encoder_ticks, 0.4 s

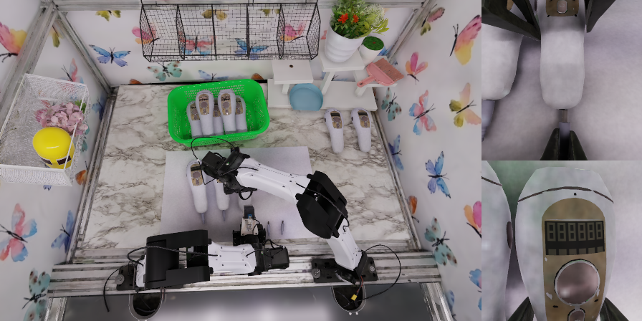R joints 55 126 101 -65 19 51, 283 9 47, 25 -18 -95, 4 -98 20, 56. L joints -85 114 58 -32 -55 -86, 160 -2 23, 82 4 -58, 3 -100 -2, 9. Camera -39 40 894, 44 -3 -90, -3 -100 2
2677,3485,3197,1306,2265,2631,56,1076,3340,2708,1680,1427,1067,9

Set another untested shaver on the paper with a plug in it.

2676,3486,3197,1298,2258,2632,15,1091,3342,2709,1675,1436,1060,0
